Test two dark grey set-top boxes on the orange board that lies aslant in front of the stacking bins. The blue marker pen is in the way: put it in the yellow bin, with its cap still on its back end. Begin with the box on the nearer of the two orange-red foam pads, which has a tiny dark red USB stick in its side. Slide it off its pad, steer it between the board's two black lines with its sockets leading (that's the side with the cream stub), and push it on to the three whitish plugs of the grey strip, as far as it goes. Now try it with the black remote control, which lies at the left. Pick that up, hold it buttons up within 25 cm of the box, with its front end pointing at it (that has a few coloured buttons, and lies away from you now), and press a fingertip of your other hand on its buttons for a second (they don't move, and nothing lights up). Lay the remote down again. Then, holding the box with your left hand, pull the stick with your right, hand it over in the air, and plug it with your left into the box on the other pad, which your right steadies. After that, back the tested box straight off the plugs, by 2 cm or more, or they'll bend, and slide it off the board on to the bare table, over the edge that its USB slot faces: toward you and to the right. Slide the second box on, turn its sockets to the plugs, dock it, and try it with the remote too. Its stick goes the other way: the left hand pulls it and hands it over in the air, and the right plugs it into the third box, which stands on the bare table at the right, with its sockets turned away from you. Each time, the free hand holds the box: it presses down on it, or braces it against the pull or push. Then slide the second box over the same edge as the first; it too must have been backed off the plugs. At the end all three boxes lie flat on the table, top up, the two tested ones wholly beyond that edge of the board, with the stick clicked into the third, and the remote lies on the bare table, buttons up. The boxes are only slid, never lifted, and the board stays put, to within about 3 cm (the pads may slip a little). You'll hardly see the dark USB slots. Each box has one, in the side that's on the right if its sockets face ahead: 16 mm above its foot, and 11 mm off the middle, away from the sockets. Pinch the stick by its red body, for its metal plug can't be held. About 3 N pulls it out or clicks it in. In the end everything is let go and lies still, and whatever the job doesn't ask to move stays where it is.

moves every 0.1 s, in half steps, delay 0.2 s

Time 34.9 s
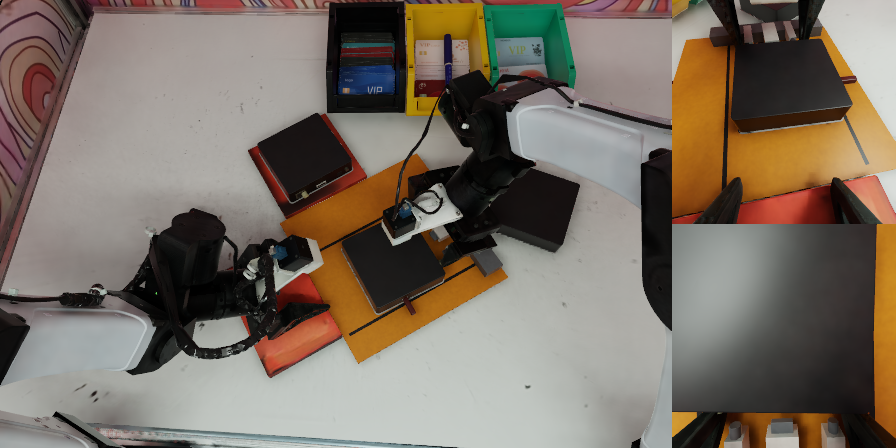C565 R523670322461590482457500590082 L486666306580554527533500405061

R472486470498520500500
R469488466496514500500
R467488466494508500500
R472488470496506500500
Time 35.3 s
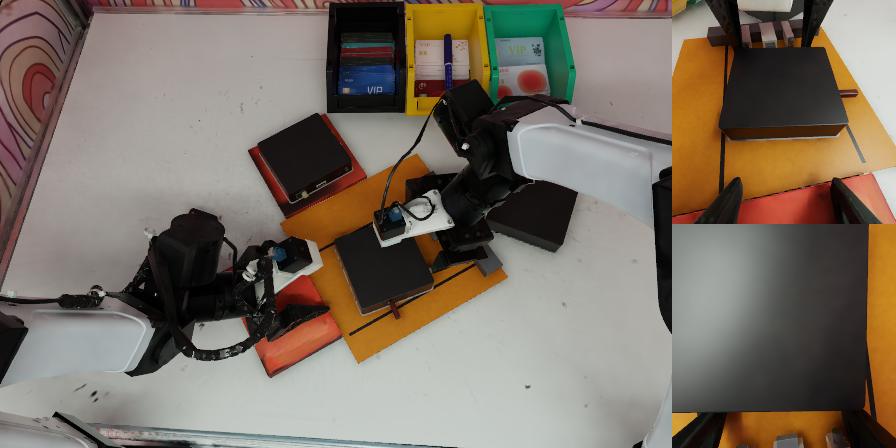C565 R519670320460591487466498594082 L486667306580554527532499405061

R474486478
R477486484
R487486487
R493486492
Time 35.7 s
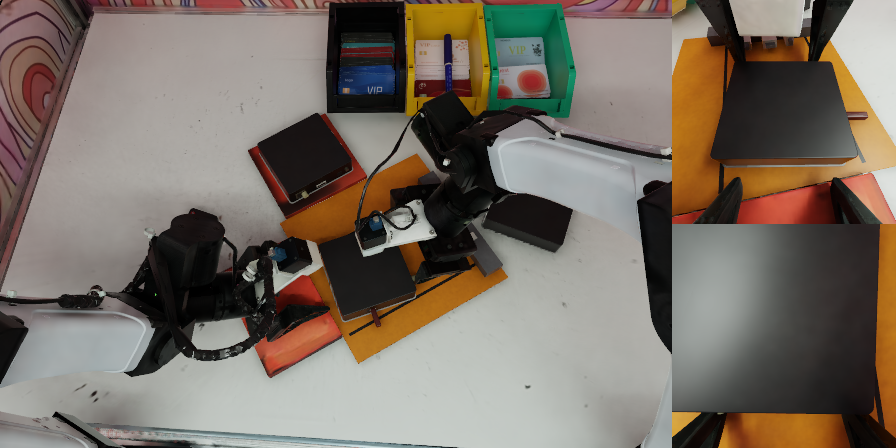C565 R515670317460590486468500595082 L486667306580554527532499405061

R500486496
R500486496
R500486496
R500486496
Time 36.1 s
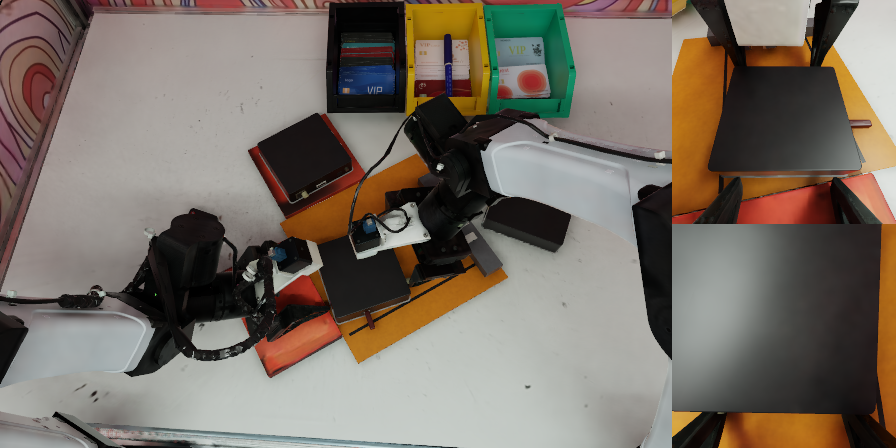C565 R514670317460590486468501595082 L486667306580554527532499405061

R500488496
R500488496
R500488498
R500490500
R500492502
